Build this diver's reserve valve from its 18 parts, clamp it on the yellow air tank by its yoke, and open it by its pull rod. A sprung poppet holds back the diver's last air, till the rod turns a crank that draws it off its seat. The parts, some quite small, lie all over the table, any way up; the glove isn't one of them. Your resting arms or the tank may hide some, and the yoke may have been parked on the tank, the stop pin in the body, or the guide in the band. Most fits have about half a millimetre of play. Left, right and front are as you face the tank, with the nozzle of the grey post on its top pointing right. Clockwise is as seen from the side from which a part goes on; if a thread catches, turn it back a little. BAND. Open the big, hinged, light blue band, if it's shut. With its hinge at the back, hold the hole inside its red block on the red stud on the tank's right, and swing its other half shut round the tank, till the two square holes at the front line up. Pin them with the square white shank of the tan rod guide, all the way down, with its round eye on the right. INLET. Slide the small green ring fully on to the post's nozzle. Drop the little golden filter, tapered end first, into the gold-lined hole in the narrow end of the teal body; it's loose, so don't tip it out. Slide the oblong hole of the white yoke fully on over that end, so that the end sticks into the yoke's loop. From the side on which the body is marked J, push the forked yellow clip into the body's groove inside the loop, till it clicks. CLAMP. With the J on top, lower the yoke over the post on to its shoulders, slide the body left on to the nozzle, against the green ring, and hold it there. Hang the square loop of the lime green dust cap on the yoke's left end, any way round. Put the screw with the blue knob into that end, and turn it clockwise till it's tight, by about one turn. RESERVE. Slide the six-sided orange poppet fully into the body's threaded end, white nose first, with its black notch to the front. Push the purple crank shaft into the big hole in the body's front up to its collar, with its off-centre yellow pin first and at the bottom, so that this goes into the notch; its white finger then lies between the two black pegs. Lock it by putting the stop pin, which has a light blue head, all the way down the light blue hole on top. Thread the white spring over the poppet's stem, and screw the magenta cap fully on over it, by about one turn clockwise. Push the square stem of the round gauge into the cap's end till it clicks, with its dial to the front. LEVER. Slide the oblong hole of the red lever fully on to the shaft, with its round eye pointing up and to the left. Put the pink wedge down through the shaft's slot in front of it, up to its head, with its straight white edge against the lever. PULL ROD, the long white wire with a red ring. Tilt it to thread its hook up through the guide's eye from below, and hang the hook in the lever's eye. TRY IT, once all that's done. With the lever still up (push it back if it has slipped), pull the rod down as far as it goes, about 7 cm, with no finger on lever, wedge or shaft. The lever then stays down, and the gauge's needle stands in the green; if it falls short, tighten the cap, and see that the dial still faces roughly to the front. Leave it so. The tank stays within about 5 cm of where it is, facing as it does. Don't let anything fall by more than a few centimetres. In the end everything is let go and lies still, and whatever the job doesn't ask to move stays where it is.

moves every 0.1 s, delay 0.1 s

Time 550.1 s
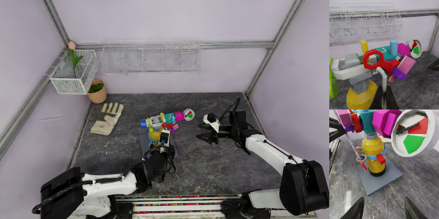C550 R539670355408535520523503597060 L503659346520505598598505480004

R481478472502473516500 L502491500
R485483476501479514500 L501492500
R491489483498486510500 L501496499
R495492489497491507500
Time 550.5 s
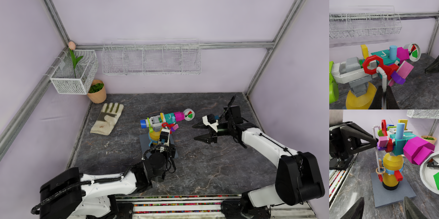C550 R533665349403523499498497600060 L503657346520504598598504480004

R498494494496494505500
R499495496495495504500
R499496496495495504500
R499496496495496504500
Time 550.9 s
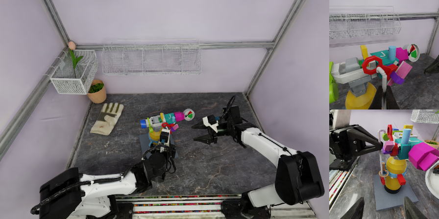C550 R533663348402521496495496600060 L503656346521504598598504479004

R500498496495497503500
R500498497496498502500
R500500499497499501500
hold
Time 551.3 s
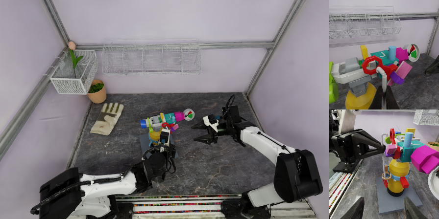C550 R532663347402518492492499600060 L503656346521504598598504479004

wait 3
L498501503
L495501505501499500497
L495501505
L496501506
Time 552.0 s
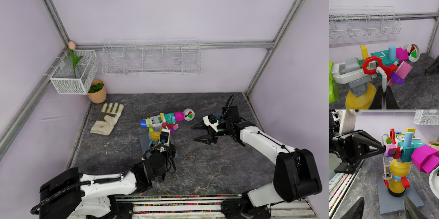C550 R532663346402517491491500600060 L503656346520504598598504479004

L496502506500500499497
L496502507498500498497
L496502507496500497497
L497501507495501497497
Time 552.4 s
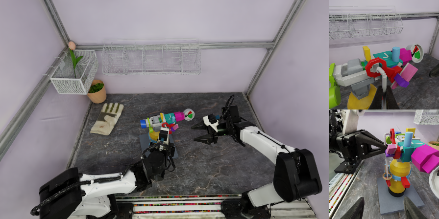C550 R532663346402517491491500600060 L502657347519504598598504480004

L497500507494501496497
L498501505496501497497
L499504503497501498497
L499505502
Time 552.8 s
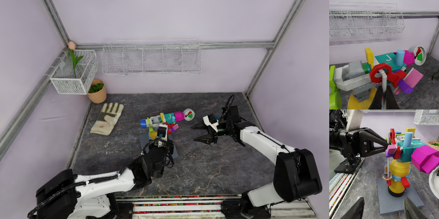C550 R532663347402517491491500600060 L501656349520508598598501480004

L499503502
L498502502
L498502502
L498501501
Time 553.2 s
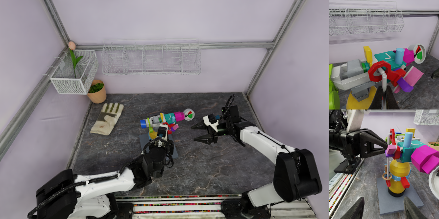C550 R532663347402517492491500600060 L502656349520509598598501479004

hold
hold
hold
hold
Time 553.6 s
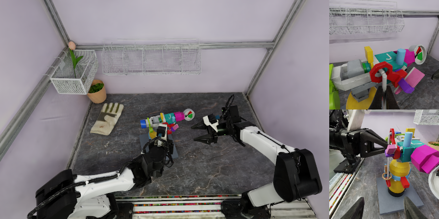C550 R532663347402517492492500600060 L501656350521509597598500479004

L499502500
L499502500
L501504499
L502506498
L502508498
L502510498
L502508499
L503506500
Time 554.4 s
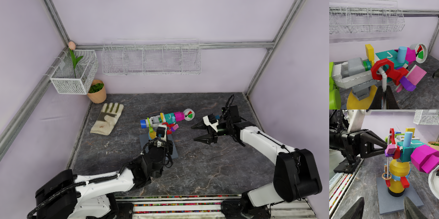C550 R532663347402517492492500600060 L501658349520509597598500479004

L503504500
L503504500
L503504500
L503504500
